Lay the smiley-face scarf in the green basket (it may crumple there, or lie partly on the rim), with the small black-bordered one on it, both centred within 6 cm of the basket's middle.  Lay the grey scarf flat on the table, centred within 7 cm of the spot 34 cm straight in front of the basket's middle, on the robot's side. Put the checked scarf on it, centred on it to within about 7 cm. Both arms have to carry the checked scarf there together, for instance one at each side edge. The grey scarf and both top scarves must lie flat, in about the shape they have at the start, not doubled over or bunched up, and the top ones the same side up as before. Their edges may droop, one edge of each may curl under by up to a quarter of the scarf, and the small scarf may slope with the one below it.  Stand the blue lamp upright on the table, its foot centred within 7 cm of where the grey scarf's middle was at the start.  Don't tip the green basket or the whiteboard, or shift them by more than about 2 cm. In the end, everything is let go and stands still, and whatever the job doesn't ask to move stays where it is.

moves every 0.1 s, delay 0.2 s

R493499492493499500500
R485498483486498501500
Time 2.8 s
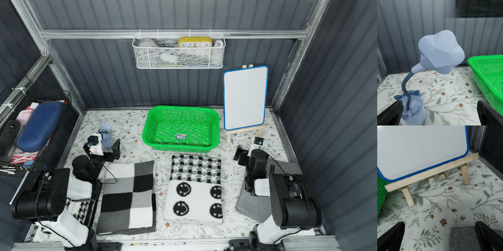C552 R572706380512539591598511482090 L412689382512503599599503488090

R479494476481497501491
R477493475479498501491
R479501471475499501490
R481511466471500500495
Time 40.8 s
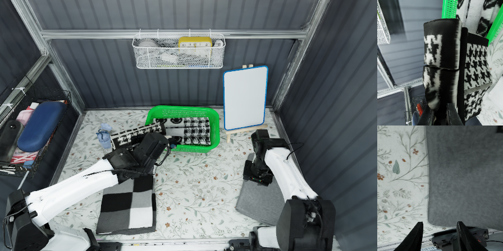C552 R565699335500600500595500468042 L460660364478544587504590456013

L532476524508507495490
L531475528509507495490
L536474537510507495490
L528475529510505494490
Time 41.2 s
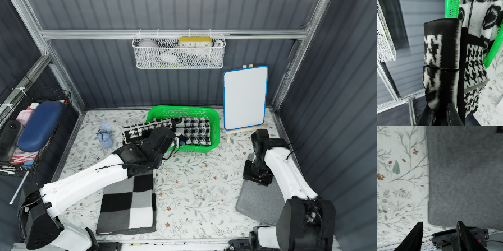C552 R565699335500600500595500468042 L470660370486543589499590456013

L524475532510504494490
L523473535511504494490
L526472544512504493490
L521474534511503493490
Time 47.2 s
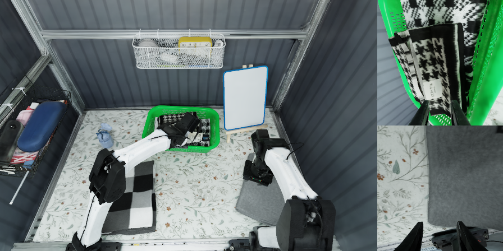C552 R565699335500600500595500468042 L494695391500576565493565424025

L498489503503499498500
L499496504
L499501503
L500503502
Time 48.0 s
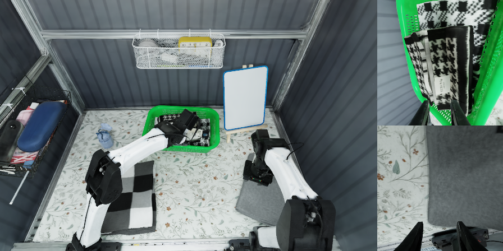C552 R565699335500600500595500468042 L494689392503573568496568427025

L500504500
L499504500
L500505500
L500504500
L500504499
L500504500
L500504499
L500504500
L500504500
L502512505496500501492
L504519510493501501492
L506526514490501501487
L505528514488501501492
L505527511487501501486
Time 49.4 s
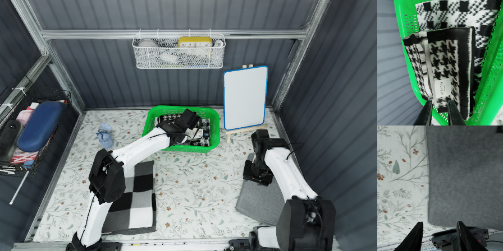C552 R565699335500600500595500468042 L495693395501575567496567426014

L505524506487501500490
L503521501487501500500
L500520497490501500500
L499518496492501500500
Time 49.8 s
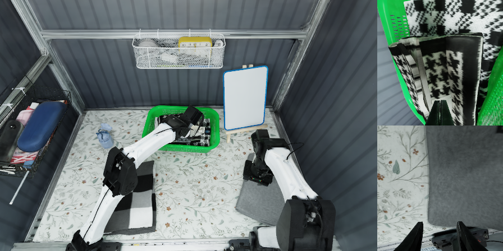C552 R565699335500600500595500468042 L497699400500580560495560420000

L499517495494501500500
L500515496495501500500
L500518496495501500500
L500520497496501500500
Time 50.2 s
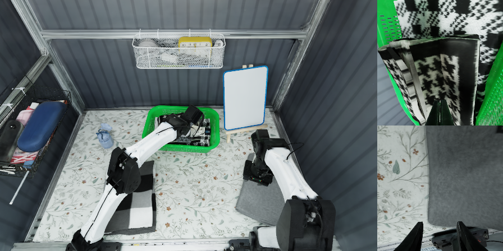C552 R565699335500600500595500468042 L497701400500582558495558418000

L500521497496501500500
L501518499497500499500
L502510500
L502508500
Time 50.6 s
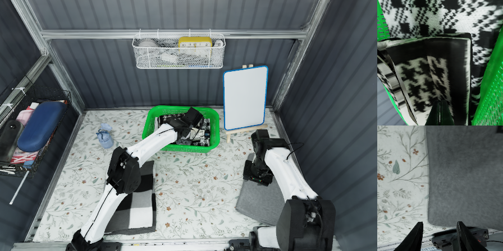C552 R565699335500600500595500468042 L496705399499583556494556417000

L501508500
L501507499
L501506499
L501506499
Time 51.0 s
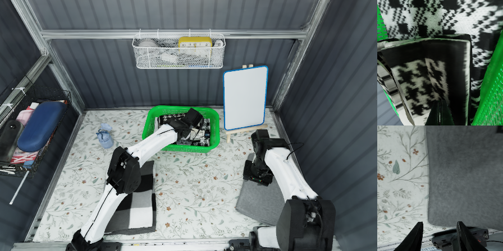C552 R565699335500600500595500468042 L497706400499583556495556417000

L501505499
L501505499
L501504500
L501504500
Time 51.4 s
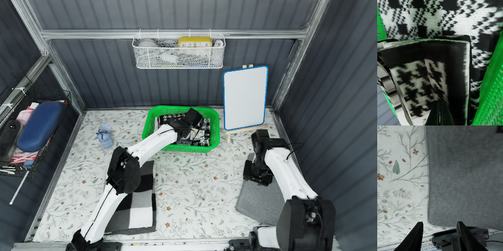C552 R565699335500600500595500468042 L497706400500583555495555417000

L500503500
L501501500
L501500500
hold
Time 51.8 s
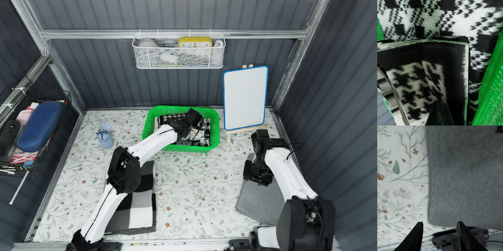C552 R565699335500600500595500468042 L497707400500584555495555416000

hold
hold
hold
hold
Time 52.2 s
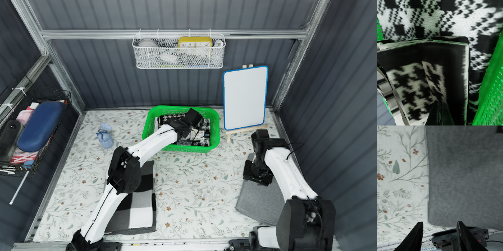C552 R565699335500600500595500468042 L497707400501584555495555416000

hold
hold
hold
L500501499
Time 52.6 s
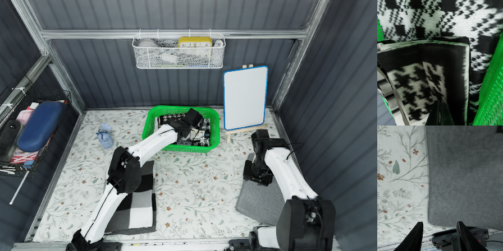C552 R565699335500600500595500468042 L497707400501584555495555416000

L500503498
L499504498
L499506498
L500507498
L500500500
L500500500
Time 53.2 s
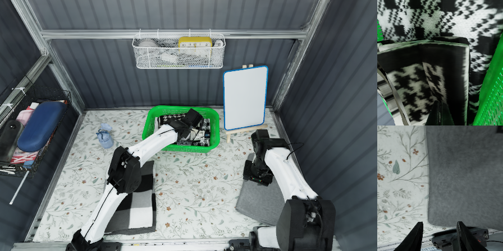C552 R565699335500600500595500468042 L497708400501584555495555417000

hold
hold
L499503499
L499505498
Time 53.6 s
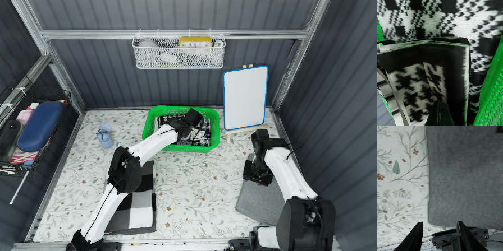C552 R565699335500600500595500468042 L497708400501584555495555416000

L499506493
L498507489
L497505484
L495505481
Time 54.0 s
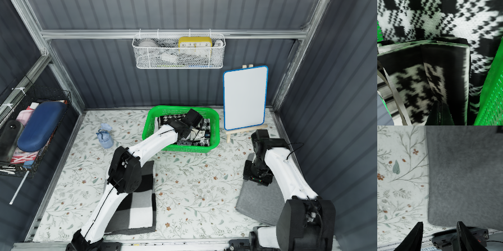C552 R565699335500600500595500468042 L497708400502583556496556417000

L496504479
L496504477498500502500
L496504480498500503500
L496504484497501503500
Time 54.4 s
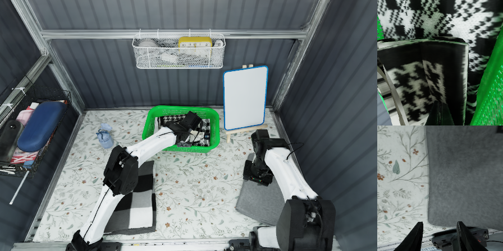C552 R565699335500600500595500468042 L497709398503582557498558418000

L495491487497501503514
L495479488497501503510
L495459488497501503520
L495443489497500503511
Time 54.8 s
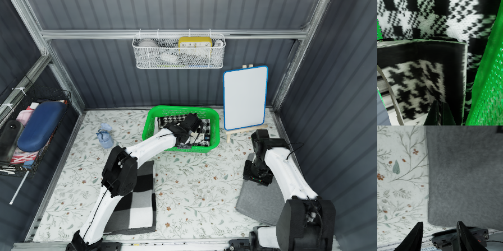C552 R565699335500600500595500468042 L497708396502582557497557418011

L498451494500500501507
L497475492
L493504488496500505500
L495507489496500505500
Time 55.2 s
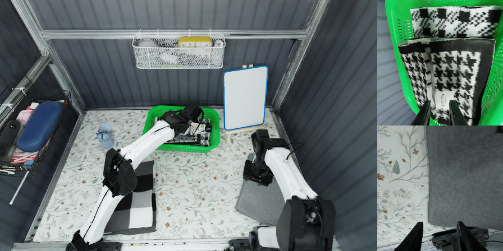C552 R565699335500600500595500468042 L497692396504582558499558418021

L498504493498500503500
L500502495
L500500497
L500499499
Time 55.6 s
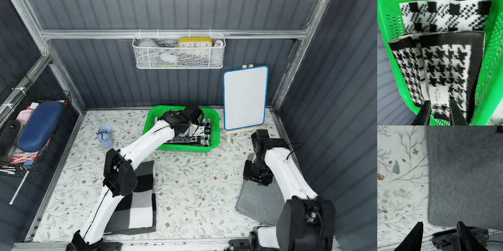C552 R565699335500600500595500468042 L496693394501584554496554416021

hold
L499497502
L500497501
L499497501
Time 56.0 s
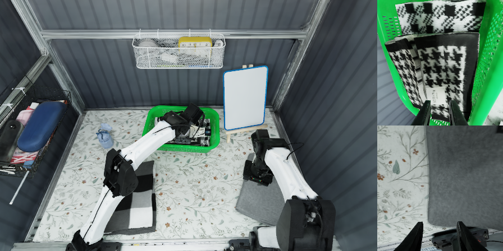C552 R565699335500600500595500468042 L496694393501584554496554416021

L500497501
L499497501
L500497501
L500497501
L500497501
L500497502
L500497501
L500497501
L500497501
L500497501
L500497501
L500497501
L500497501
R502509500 L500497501
R504520500 L500497501
R506530499 L500498501
R507534501 L500497501
R505525504 L500498501
R504523506 L500498501
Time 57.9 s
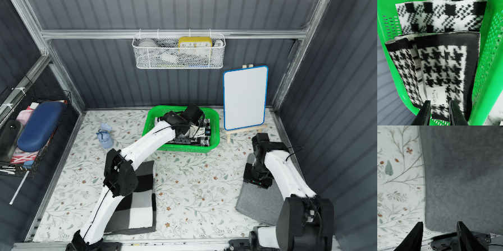C552 R567706333500600498594500466042 L496694393500584554496554416021

R503522506
R503524504
R503520503500499500500
R502517504
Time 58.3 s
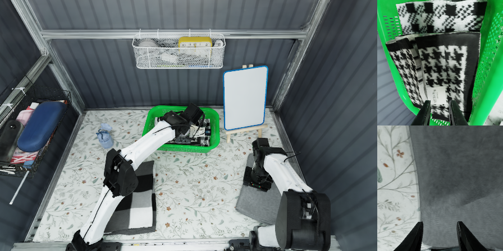C552 R568713334500600499594500467042 L496694393501584554496554416021

R501516503
R500517501
R500518500
R500517500
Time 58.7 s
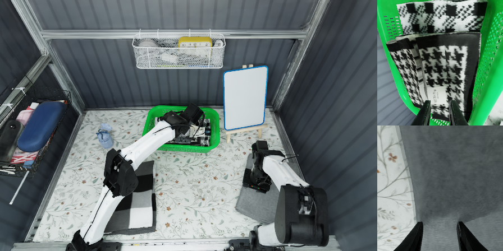C552 R568717335500600499594500467042 L497694393501584554496554416021

R501518499
R501516499
R500514498
R500512498498499500460
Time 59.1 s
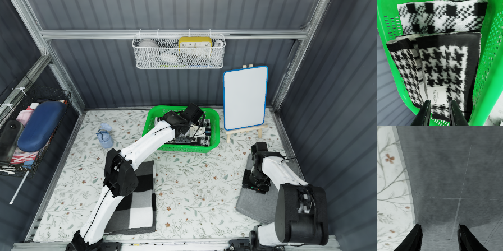C552 R568718335499600500594501467042 L497694393501584554496554416021

R500511498498499500460
R500510498498499500477
R500509497498500500488
R500509497498500500489
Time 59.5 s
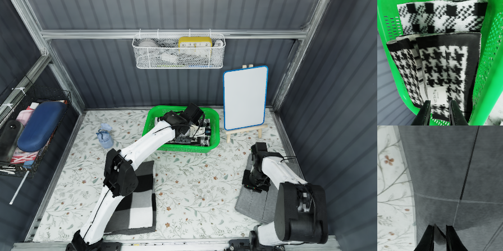C552 R568719335499600500594501467013 L497694393501584554496554416021

R500509497498500500489
R500509497
R500509497
R500509497
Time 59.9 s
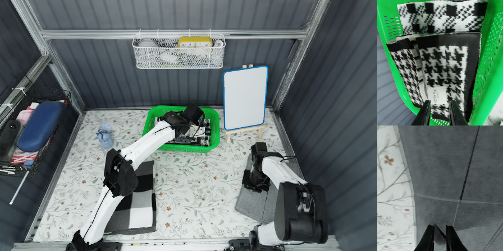C552 R568719335499600500594501467013 L497694393501584554496554416021

R500509496
R500500500500500500490
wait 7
R493497500 L492500492499496499500
R486493498499499500490 L483501483498492499500
R479492497499498500490 L476502476496488498500
R472491496499496501490 L473500475497485497500
R468492494499495501490 L474500477498483497500
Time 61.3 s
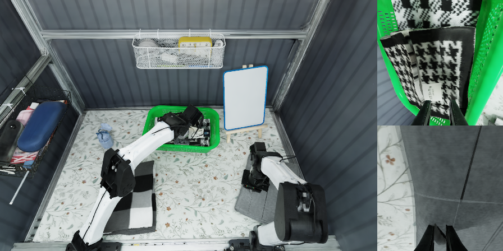C552 R566719335501600500595499469013 L492695389498586552499552414021

R466492494500494501490 L473505476497483497500
R464492493500493501490 L473507475496483498500
R463493494500493501490 L471508474495483498500
R464493494500494501490 L471507474495482498500
